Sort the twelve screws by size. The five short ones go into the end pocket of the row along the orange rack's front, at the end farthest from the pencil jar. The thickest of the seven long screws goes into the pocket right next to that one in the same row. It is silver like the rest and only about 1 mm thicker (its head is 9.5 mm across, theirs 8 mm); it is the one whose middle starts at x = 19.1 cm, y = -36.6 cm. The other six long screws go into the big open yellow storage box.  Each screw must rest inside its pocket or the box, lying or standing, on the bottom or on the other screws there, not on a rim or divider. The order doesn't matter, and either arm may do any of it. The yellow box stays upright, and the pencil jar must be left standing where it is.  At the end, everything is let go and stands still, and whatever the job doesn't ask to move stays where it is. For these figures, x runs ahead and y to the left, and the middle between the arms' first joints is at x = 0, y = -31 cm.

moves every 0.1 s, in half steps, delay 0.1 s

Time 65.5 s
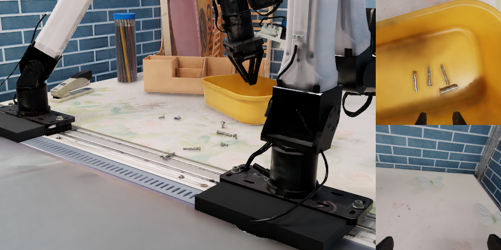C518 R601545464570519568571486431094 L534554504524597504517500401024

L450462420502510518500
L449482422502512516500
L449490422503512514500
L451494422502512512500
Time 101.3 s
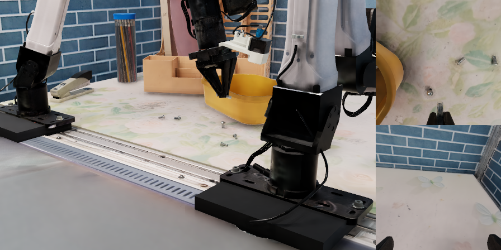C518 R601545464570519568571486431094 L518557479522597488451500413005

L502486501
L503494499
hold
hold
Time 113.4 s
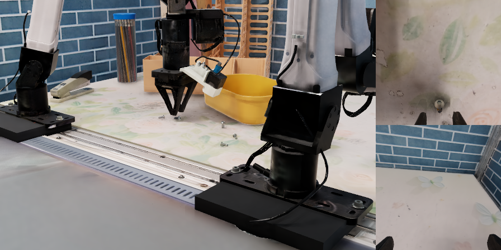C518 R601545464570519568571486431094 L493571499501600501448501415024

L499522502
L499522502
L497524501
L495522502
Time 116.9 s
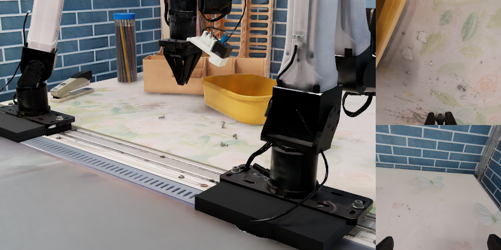C518 R601545464570519568571486431094 L496556505498600501448500415008

L506488502
L504490501
L502494501
hold
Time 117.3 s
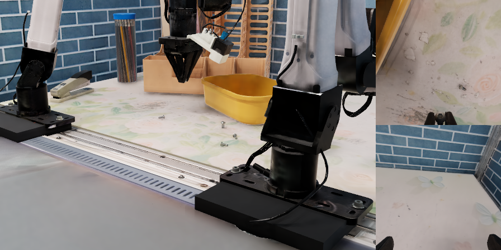C518 R601545464570519568571486431094 L497554505500600501447501415008

hold
hold
L521482523501496496492
L542466547504492495492
L556464565505488493492
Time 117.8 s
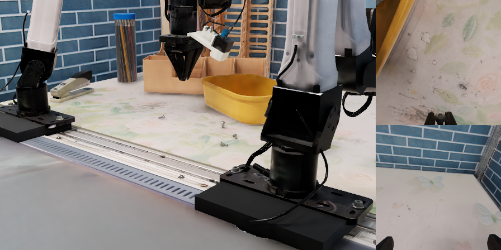C518 R601545464570519568571486431094 L499552507502600501448502414008

L554484569507488498492
L539512565505490504492
L538520562506490507492
L542520566505488504492
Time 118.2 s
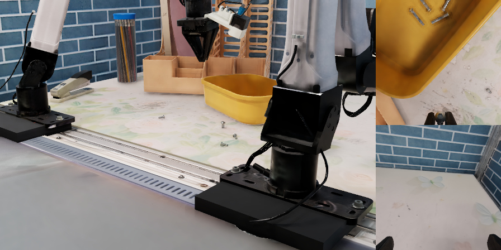C518 R601545464570519568571486431094 L509545517510599505455508411008

L547518570506488500492
L547520572506488500492
L545522572506488500492
L547524572504488500492
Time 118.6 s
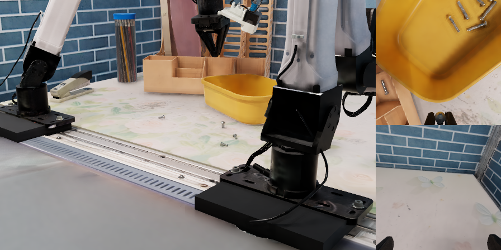C518 R601545464570519568571486431094 L517543528513599509462513409008

L547526572504488500492
L547530570504488500492
L547534570504488500492
L549544567504488500492
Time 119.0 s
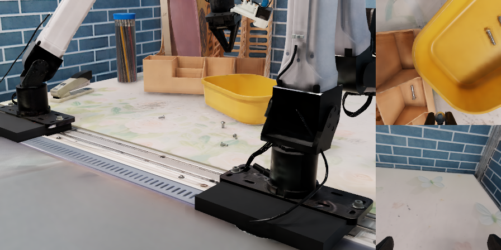C518 R601545464570519568571486431094 L526542540517598513468518407008

L547552566504488500492
L547568562503486499492
L546578557503486499492
L532568539502488501492
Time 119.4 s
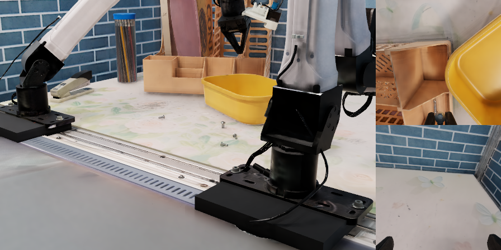C518 R601545464570519568571486431094 L534546549520597516473521406008

L531572530503488499492
L529568524501488496492
L535570527502488494492
L526570521501490498492
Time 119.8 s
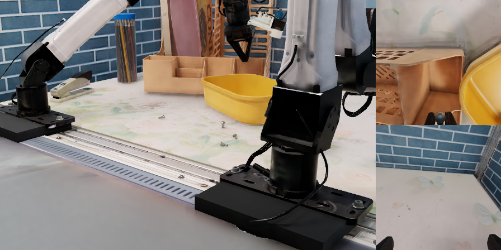C518 R601545464570519568571486431094 L537551553521596518477522405008

L521572517502492501492
L517566516502494501492
L517564516502494501492
L515568512499494502492
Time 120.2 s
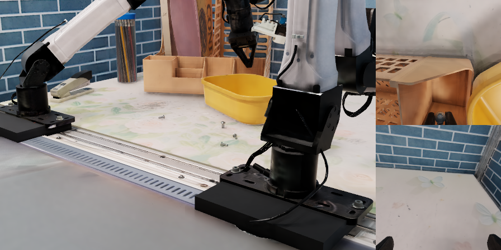C518 R601545464570519568571486431094 L540554555523595519479524405008

L512574509498494506492
L510572508498496506492
L510568508499496504492
L512558509
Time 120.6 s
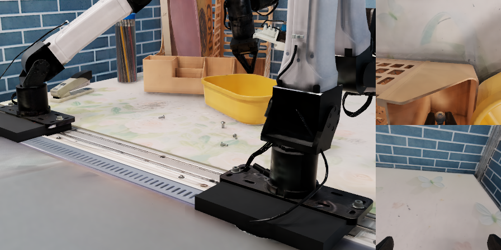C518 R601545464570519568571486431094 L541559555522596518480523405008

L512550509
L506550507
L503552503498496506492
L503552503498496506492
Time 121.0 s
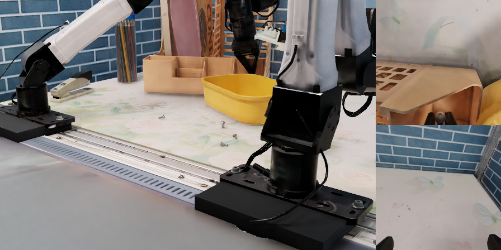C518 R601545464570519568571486431094 L542559556523595519480524405008

L503552503498496506492
L503546503499496504492
L503536503
L503520503
